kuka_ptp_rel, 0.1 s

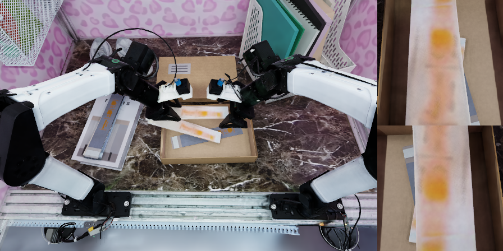R joints 27 87 59 -42 -35 -56, 249 -70 133, 0 63 -77, 100 -1 0, 89. L joints -27 87 61 -43 35 57, 248 67 140, -1 -65 -76, -100 1 0, 43. Camera -119 1 713, 49 5 -87, 2 -100 -4

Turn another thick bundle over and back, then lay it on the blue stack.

R: GRIP(88.7)
L: PTP_REL {A1 -0.03, A2 0.00, A3 0.09, A4 -0.09, A5 0.28, A6 0.26}
L: GRIP(39.8)
